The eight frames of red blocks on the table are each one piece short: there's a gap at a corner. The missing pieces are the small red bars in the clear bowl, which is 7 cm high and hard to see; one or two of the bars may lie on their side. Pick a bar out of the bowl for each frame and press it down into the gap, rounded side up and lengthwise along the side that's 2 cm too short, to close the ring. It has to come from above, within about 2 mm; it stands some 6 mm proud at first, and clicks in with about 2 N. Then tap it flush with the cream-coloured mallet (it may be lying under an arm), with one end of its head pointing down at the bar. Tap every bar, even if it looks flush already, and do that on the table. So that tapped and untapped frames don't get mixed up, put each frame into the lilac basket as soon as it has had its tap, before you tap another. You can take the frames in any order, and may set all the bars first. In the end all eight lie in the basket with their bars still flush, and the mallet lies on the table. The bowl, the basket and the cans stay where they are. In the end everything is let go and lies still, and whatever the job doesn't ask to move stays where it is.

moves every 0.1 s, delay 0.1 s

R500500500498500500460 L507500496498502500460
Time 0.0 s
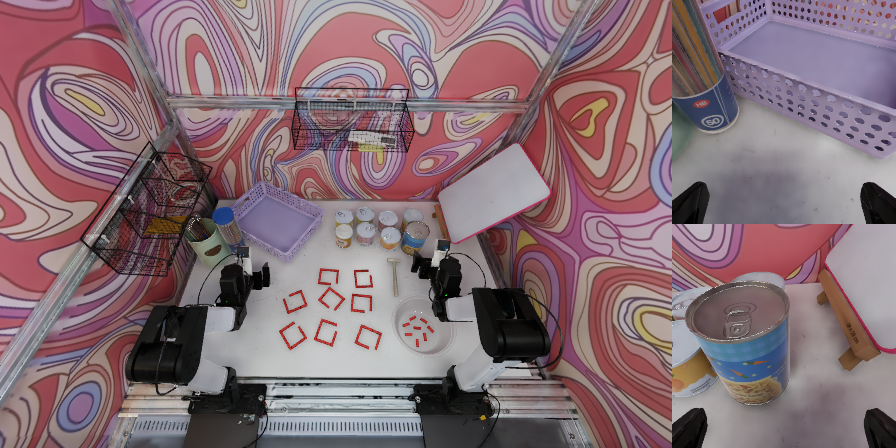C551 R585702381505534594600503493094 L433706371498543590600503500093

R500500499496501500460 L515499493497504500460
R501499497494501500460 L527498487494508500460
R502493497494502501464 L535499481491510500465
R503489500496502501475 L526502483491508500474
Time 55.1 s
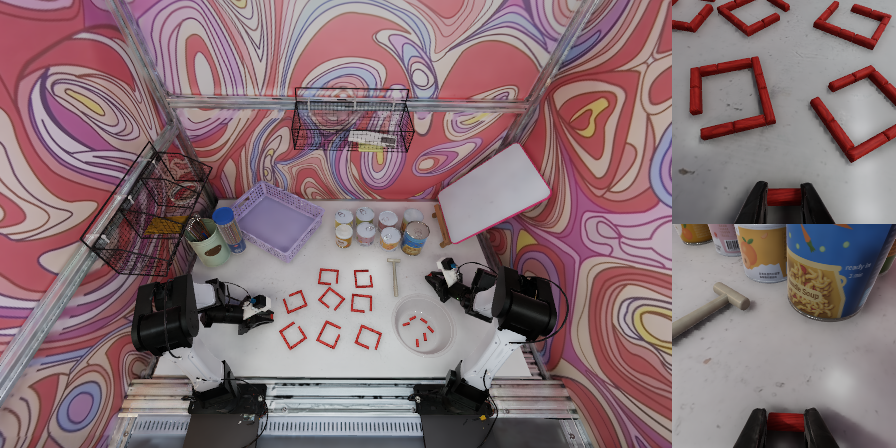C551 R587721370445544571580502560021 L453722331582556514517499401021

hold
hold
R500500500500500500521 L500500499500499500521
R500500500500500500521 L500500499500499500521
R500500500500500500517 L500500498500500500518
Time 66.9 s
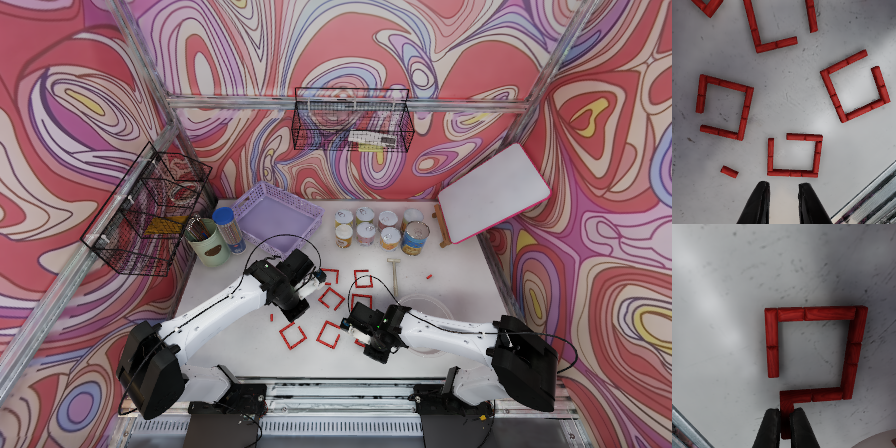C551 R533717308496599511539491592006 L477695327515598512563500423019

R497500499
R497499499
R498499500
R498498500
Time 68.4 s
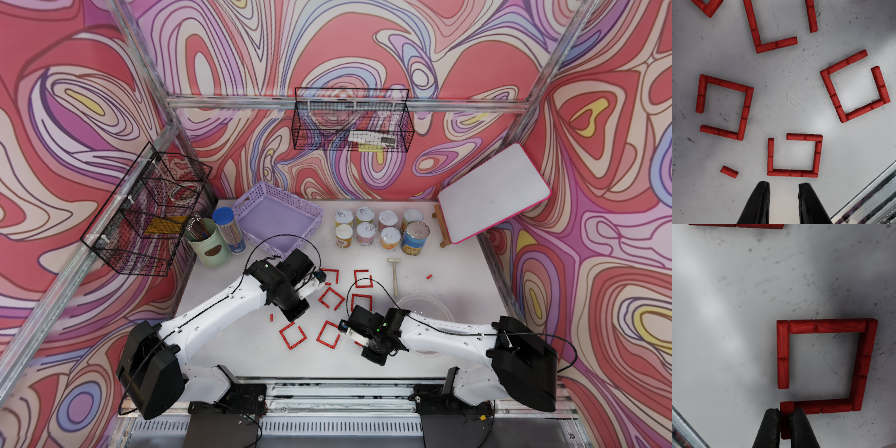C551 R531718308493599512539492592006 L477695327515598512563500423019

R502504499
R502504500
R501503500
R501502500
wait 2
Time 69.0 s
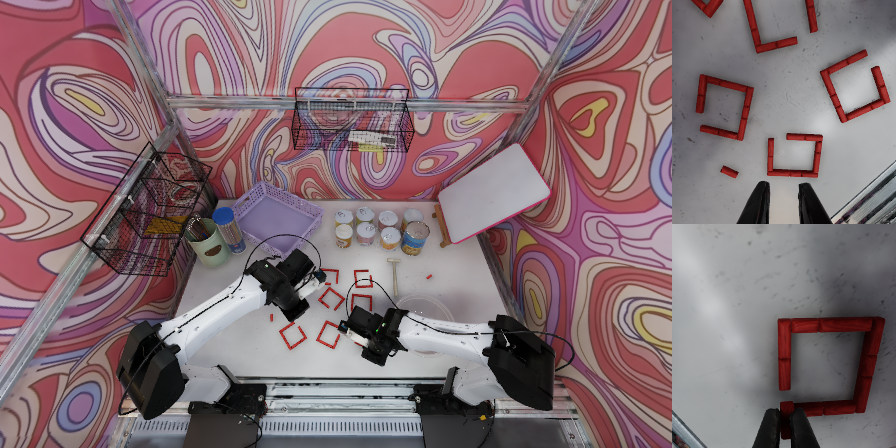C551 R531719307494599511539492592006 L477695328515598512563500423019

hold
R500501500
R500502500
R500503500
R500504500
R500504500
R500504500
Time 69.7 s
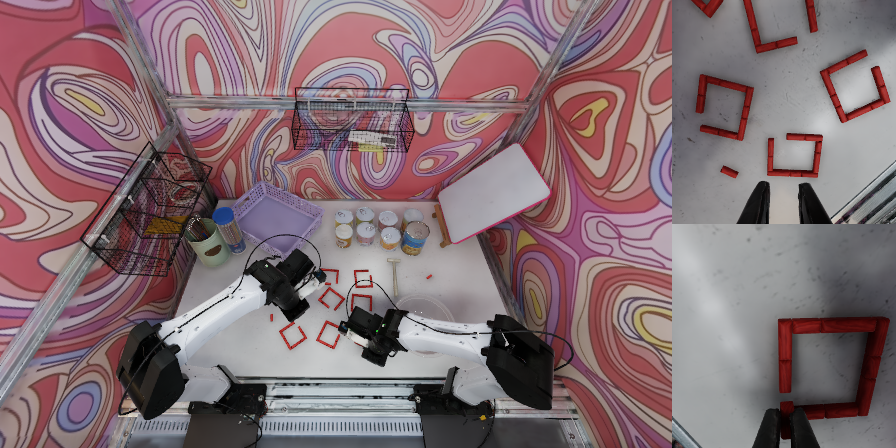C551 R532720307495599511539492592006 L477695328515598512563500423019

R499503501
hold
hold
hold
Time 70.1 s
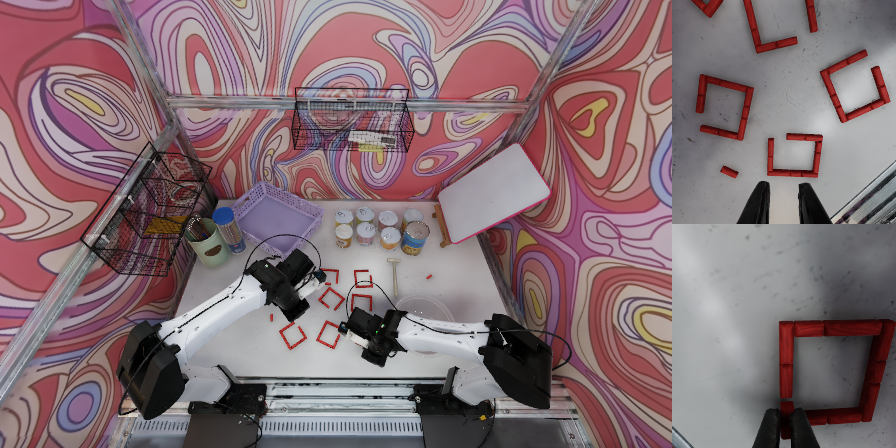C551 R531721307495599511539492592006 L477695328515598512563500423019

hold
R500495500500500500514
R500490500500499500511
R500487501500500500508
R498484502
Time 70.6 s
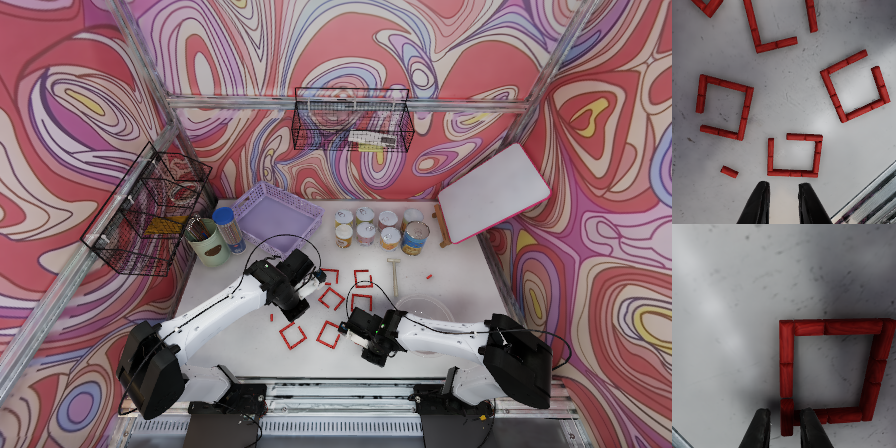C551 R532720307495599511539492592017 L477695328515598512563500423019

R496484503
R496486503
R497488502
R497490502
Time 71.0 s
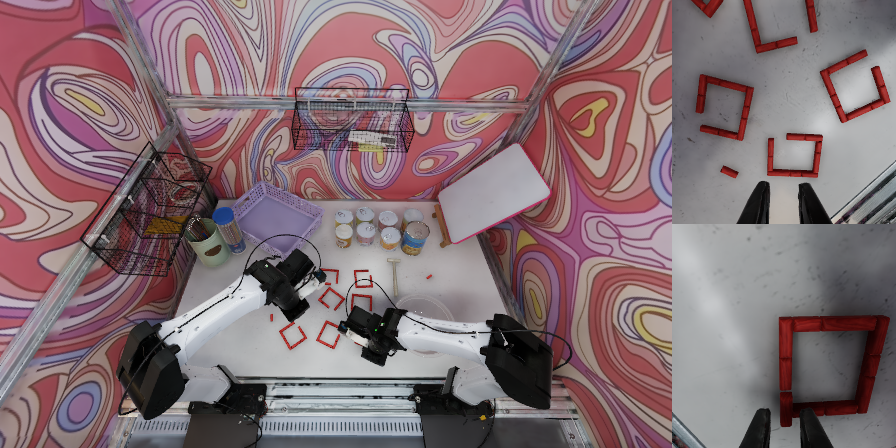C551 R532719307496599510539492592017 L477695328515598512563500423019

R496490502
R496491503501500503484
R496494503501500502484
R498500501
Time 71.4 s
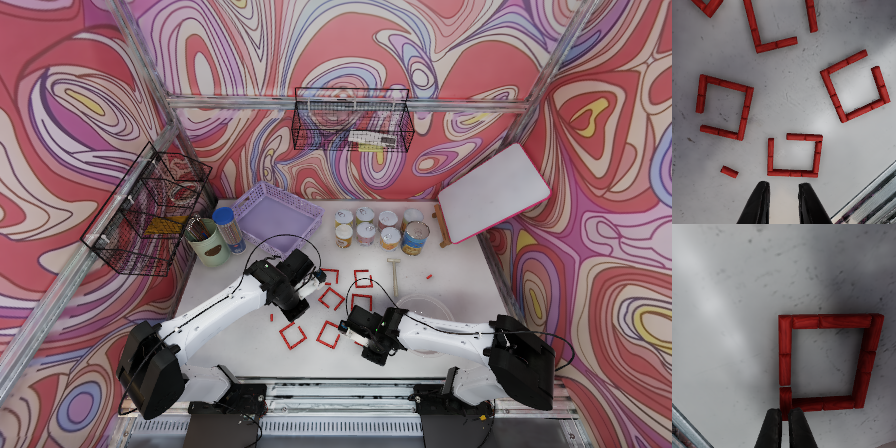C551 R531718307495599511539492592002 L477695328515598512563500423019

R499503501
R499506501
R499509501
R501513499
R505517497499499498500
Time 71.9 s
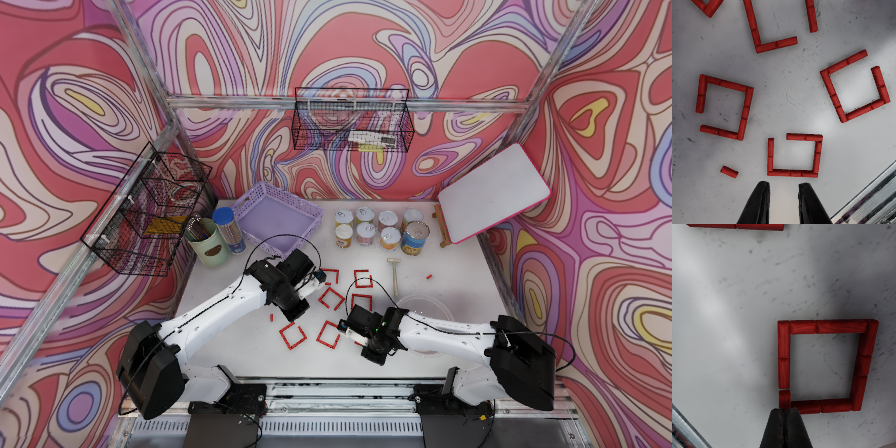C551 R531718308493599512539492592000 L477695328515598512563500423019

R510519494497499496500
R511519493496499494500
R513519491495500494500
R517523488494499492500
